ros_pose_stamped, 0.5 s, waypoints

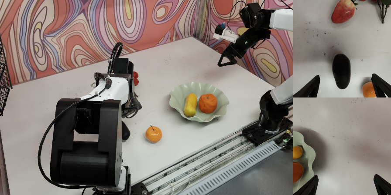R 281 -318 154, 50 21 -84, 46 -89 6, 94. L 245 182 102, 50 -10 -86, 5 -99 15, 85. Camera -301 385 659, 66 -38 -64, -50 -87 1
right_pose: {position: {x: 0.2814, y: -0.3180, z: 0.1542}, orientation: {x: -0.930, y: -0.235, z: -0.281, w: 0.040}}
right_gripper: {position: 0.0939}
left_pose: {position: {x: 0.2450, y: 0.1815, z: 0.1016}, orientation: {x: 0.964, y: 0.044, z: 0.256, w: 0.066}}
left_gripper: {position: 0.0847}

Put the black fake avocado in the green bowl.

right_pose: {position: {x: 0.3365, y: -0.3689, z: 0.1667}, orientation: {x: -0.936, y: -0.137, z: -0.324, w: -0.002}}
right_gripper: {position: 0.0948}
left_pose: {position: {x: 0.2300, y: 0.1790, z: 0.1011}, orientation: {x: 0.972, y: 0.061, z: 0.222, w: 0.047}}
left_gripper: {position: 0.0836}
